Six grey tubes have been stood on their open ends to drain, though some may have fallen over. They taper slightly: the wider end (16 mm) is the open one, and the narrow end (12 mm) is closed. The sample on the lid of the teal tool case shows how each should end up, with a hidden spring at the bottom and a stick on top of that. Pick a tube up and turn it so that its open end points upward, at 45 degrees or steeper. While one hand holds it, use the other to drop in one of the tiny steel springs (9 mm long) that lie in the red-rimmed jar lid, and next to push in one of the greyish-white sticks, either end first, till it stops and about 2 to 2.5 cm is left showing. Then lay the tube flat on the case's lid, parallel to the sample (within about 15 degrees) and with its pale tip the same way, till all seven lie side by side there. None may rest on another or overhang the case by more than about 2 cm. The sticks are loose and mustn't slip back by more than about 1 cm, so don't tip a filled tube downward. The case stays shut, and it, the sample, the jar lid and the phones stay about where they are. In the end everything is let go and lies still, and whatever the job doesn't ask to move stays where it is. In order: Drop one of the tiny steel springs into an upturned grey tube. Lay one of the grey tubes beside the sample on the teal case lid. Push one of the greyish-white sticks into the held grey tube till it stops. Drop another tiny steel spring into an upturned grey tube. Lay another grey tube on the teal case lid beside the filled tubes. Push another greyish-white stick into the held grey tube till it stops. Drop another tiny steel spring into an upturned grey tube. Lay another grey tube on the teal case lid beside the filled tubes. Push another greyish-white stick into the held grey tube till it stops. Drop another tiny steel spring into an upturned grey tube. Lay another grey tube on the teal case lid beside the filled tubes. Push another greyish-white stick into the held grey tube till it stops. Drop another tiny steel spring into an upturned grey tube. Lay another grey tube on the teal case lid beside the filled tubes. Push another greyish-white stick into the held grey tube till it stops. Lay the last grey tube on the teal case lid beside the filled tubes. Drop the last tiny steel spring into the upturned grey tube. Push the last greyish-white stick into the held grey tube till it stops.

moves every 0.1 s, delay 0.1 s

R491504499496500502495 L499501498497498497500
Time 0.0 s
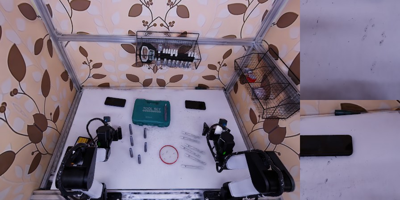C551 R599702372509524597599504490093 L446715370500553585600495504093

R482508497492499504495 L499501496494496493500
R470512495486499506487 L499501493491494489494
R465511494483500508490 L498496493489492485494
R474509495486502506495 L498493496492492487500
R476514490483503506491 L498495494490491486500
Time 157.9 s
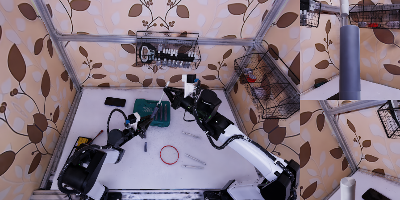C551 R519624369426499568561541568008 L505661357581473552554500416013

R505476495507501506493
R505478495506501505493
R504482495504501504493
R503488496503501503493
R501494498
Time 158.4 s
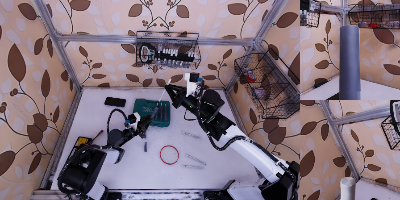C551 R520619368427492568560540570008 L505661357581473552554500416013

hold
R499503501
R499504501
R499503501
R499503501
R499503501
R499503501
R499503501
R499503501
R499503501
R499503501
R499503501
R499503501
R499503501
R499503501
R500504500 L501500502
R501506498 L503500505
R502507497 L504500508
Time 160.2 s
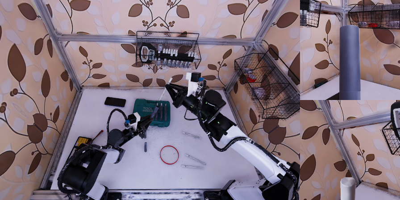C551 R520617368427490568560540570008 L505661357581473552554500416013

R502506497 L503500508
R503500496 L502500505
R503494495 L501501502
R503493495
R503491495502500502493
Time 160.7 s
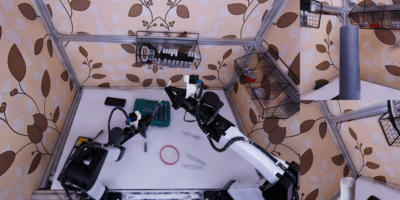C551 R520622368427494568561540569008 L506661359581472552554500416013

R503491495502500502493
R503491496502500502493
R503493497
R502496498
hold
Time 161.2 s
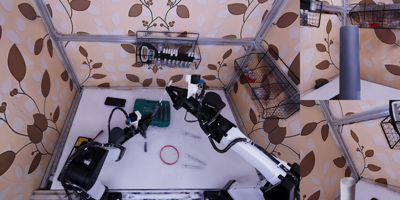C551 R521620367427492568560540569008 L506661359581473552554500416013

hold
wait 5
R499500502 L500500501
R498500503 L501500502
R498503504 L501500502
R497506505
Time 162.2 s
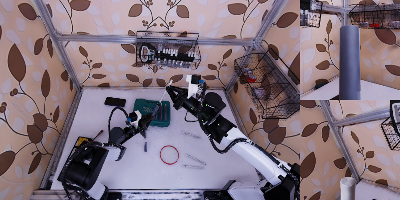C551 R521619367427491568560540569008 L506661359581473552554500416013

R497509505
R496513506
R496515506
R496515506
R496513506
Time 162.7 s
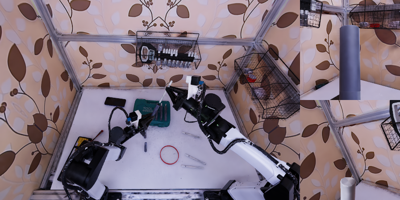C551 R521621367427490568559540570008 L506661360581473552554500416013

R496511506
R496508506
R496508506
R496509506
R496509506
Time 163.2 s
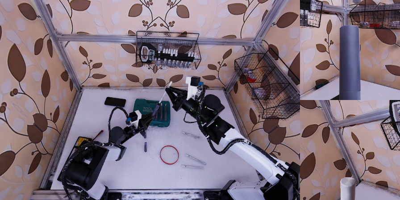C551 R521621367427489568559540570008 L506661360581473552554500416013

R497508505
R499504503
hold
hold
hold
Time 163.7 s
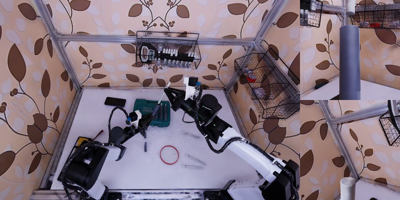C551 R520624369427491568560540569008 L506661360581473552554500416013

R500502500 L499500499
R499504500
R499504500
R500504501
R500502501
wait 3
R499502500
hold
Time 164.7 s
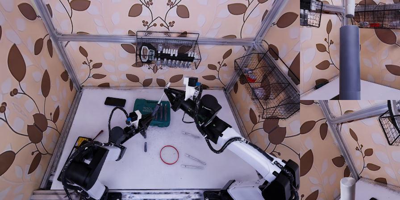C551 R520625369427491568560540569008 L506661360581473552554500416013

hold
hold
hold
hold
hold
hold
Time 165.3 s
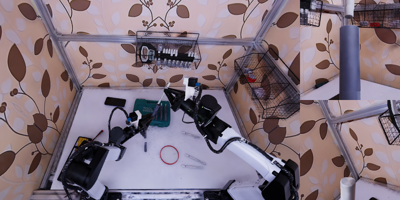C551 R520625369427491568560540569008 L506661359581473552554499416013

R500502500
R500504500
R500507500499500499493
R500507500
R500505500
R500506500499500499493
R500506500
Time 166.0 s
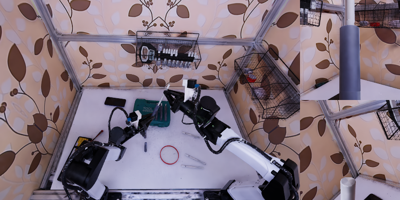C551 R519628369427493568560541569008 L506661359581473552554499416013

R500504500499500499493
R500503500
hold
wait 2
R497510498
R493520496
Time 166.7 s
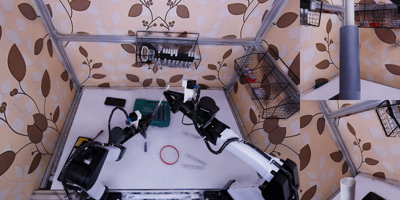C551 R519629369427493568560541569008 L506661359581473552554500416013

R488531493
R486533492
R488529494 L500498500
R493515497 L499498500
R496508499503503501494 L499498501
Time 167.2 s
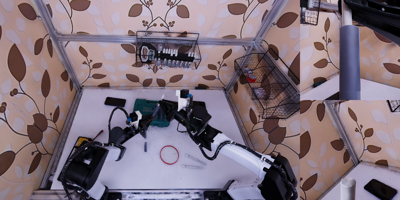C551 R515642365426497567559542569008 L506662359582474552553499415013

R497507499503503501494 L499497501
R496510498502502500493 L500498500
R495511498 L500498500
R496510499 L500498500
R495513498 L500498500
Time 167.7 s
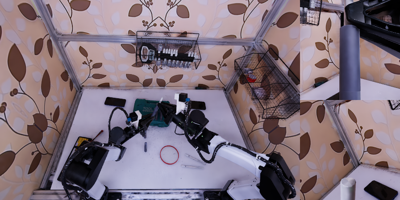C551 R513644365427493568560542568008 L506662359581474552554499416013

R494516498 L500498499
R493518497 L500498499
R492520497499500496493 L501498499
R492520497498499496514 L501498498
R492519498497499495511 L501498498
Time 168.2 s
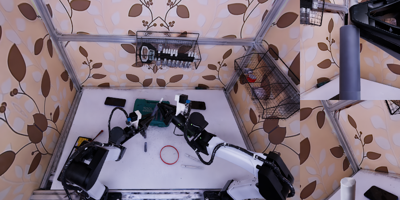C551 R513645364429489569560542568008 L506661360580473553555500417013

R493520498497499495509 L500498499
R495516498497499495500
R497511499498499496500
R498509500499500496500
R498508500499500497500
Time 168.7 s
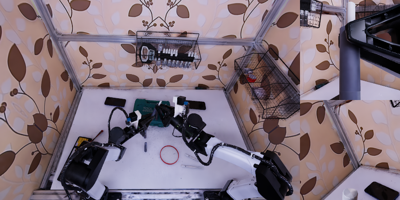C551 R512647364428491568560541569019 L506661359581473552554500416013

R498508500499500497500
R499506500
R500504500
R501502500
R501502501
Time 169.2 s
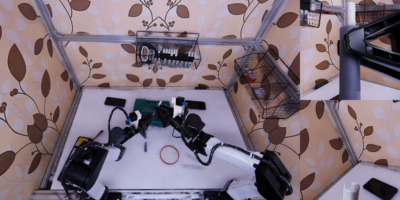C551 R511649363427494568561540569019 L506661359581473552554500416013

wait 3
R506500496499500500514
R512499491499500500514
R520495484500500499508
R525482477503499500500
R523483476506496494500 L499505501499499500490
